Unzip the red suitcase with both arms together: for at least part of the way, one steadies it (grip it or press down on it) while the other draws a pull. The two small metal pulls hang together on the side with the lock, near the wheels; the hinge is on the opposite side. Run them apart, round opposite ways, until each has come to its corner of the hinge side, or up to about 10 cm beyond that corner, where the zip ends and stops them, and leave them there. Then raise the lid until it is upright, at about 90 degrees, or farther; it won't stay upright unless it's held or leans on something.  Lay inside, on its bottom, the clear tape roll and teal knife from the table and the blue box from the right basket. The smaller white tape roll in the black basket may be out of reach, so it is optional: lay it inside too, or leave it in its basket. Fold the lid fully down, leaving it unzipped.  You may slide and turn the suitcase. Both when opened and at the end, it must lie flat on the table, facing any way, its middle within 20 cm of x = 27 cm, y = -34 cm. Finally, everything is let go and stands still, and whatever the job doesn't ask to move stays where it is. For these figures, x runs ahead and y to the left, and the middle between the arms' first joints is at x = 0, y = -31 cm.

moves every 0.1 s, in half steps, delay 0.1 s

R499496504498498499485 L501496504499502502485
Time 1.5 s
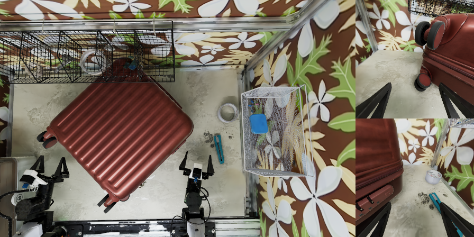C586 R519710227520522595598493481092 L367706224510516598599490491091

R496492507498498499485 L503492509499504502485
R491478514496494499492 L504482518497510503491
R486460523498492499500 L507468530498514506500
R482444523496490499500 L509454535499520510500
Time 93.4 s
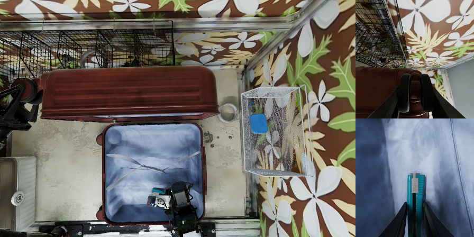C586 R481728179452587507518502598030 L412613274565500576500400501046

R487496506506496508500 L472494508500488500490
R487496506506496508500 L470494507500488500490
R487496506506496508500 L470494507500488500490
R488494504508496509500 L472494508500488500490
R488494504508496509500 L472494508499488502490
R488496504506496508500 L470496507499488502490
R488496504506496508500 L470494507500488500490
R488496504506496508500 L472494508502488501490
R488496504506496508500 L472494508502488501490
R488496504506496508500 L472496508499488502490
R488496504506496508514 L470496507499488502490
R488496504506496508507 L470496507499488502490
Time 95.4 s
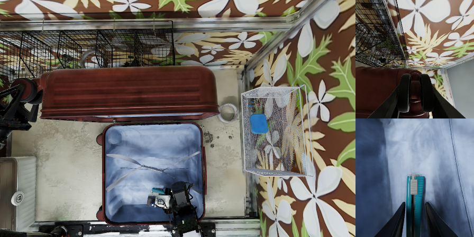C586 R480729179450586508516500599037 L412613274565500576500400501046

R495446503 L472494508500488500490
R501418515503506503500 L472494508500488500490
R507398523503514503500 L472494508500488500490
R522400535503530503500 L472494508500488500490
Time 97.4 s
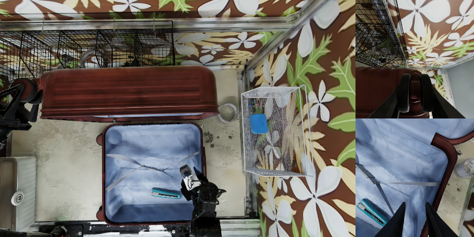C586 R510698212483581556591492540037 L412613274565500576500400501046

R589450587521564501500 L472494508500490500490
R571450570519550500500 L472494508500490500490
R570454574519548500500 L472494508500490500490
R573460577519550500500 L472494508500490500490
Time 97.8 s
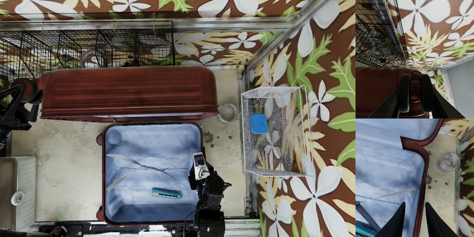C586 R519697221496579561598492516037 L412613274565500576500400501046

R568464573517544499500 L472494508500490500490
R566478581515542499500 L472494508500490500490
R562486586515542499500 L472494508500490500490
R563494597513542498500 L472494508500490500490
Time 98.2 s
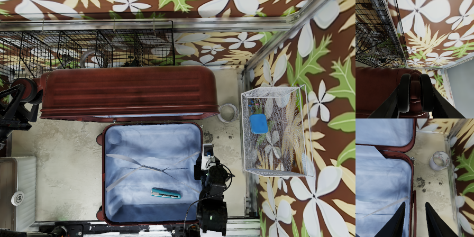C586 R525698229505579561600494500037 L412613274565500576500400501046

R559500600511540499500 L472494508500490500490
R557500601511536499500 L472494508500490500490
R552496597513532500500 L472494508500490500490
R551500595511528499500 L472494508500490500490
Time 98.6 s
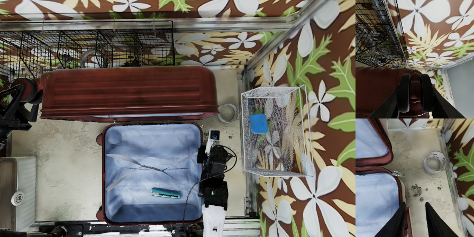C586 R531704241512582557599495486037 L412613274565500576500400501046

R551506595511526499500 L472494508500490500490
R548502583511524499500 L472494508500490500490
R551508580509522499500 L472494508500490500490
R553512581509522499500 L472494508500490500490
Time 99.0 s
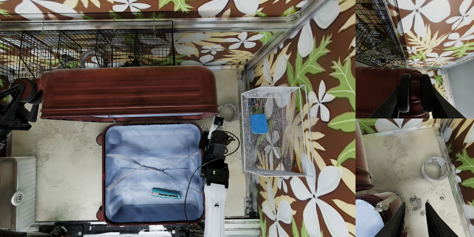C586 R534709251514583554598497479037 L412613274565500576500400501046

R548502571509520497500 L472494508500490500490
R546510564507518498500 L472494508500490500490
R544508557507518498500 L472494508500490500490
R546508559507518498500 L472494508500490500490
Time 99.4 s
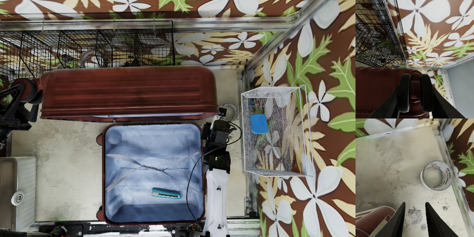C586 R537715260515584552597499474037 L412613274565500576500400501046

R540504543507516498500 L472494508500490500490
R538504538507514498500 L472494508500490500490
R537500535508514496500 L472494508500490500490
R537500540508512496500 L472494508499490502490
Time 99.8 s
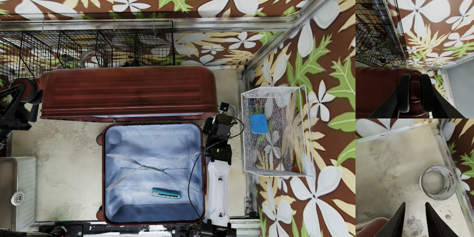C586 R540719265516584551596500471037 L412613274565500576500400501046

R534500537508512496500 L472494508500490500490
R534500532506512496500 L472492508502490501490
R534498532508512496500 L472494508502490501490
R534496532508512496500 L472494508500490500490
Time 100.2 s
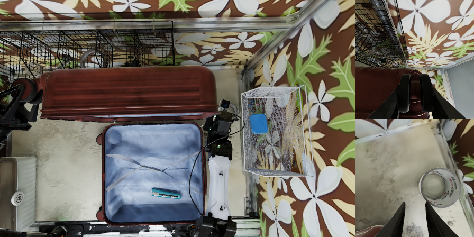C586 R541721268516585551595500470037 L412613274565501576500400501046

R534498530506512496500 L472496508499490502490
R534496526506512496500 L472496508499490502490
R530492523506512496500 L472494508500490500490
R530492516506510496500 L472494508502490501490
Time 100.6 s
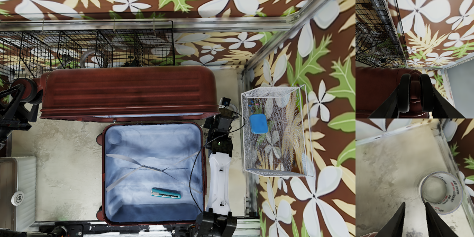C586 R541722270516585551595500469037 L412613274565501576500400501046

R528490516506510496500 L472494508502490501490
R528492516506510496500 L472494508500490500490
R528492516506510496500 L472496508499490502490
R525492515506508496500 L472496508499490502490
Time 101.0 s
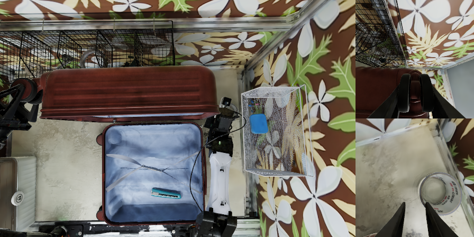C586 R542722270517584551595500468037 L412613274565501576500400501046

R518494510503506497500 L472494508500490500490
R508494507 L472494508502490501490
R503494505 L472494508502490501490
L472494508500490500490
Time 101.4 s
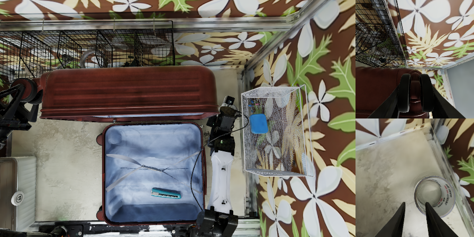C586 R545721271520583551594499465037 L412613274565501576500400501046

L472496508499490502490
L472496508499490502490
L472494508500490500490
L472492508502490501490
R499502504503498499500 L472494508502490501490
R500506506504496499500 L472494508500490500490
R503512511509492497500 L472496508499490502490
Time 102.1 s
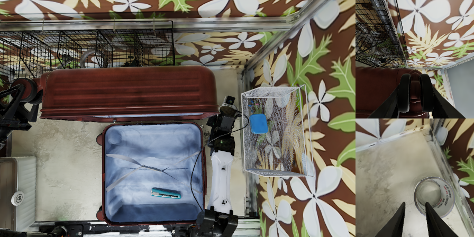C586 R545721272520583552593500465037 L412613274565501576500400501046

R504522512511490497500 L472496508499490502490
R504536512507490498500 L472494508500490500490
R503540516504490499500 L472492508502490501490
R501538517503492499500 L472494508502490501490
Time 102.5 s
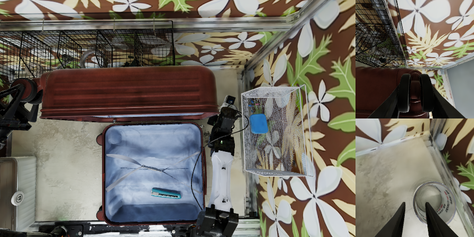C586 R547722275521579557594500466037 L412613274565501576500400501046

R498536512500492500500 L472494508500490500490
R499528510500492500500 L472496508499490502490
R499522510500494500500 L472496508499490502490
R498520512500494500500 L472494508500490500490
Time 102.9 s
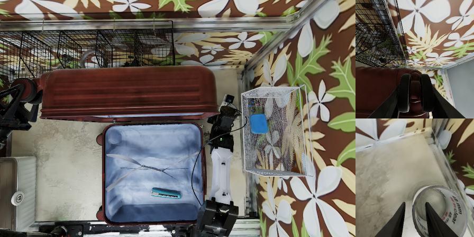C586 R548727276521579557594499467037 L412613274565501576500400501046

R500518513 L472492508502490501490
R498520512 L472492508502490501490
R497518508 L472494508500490500490
R497514503 L472494508500490500490
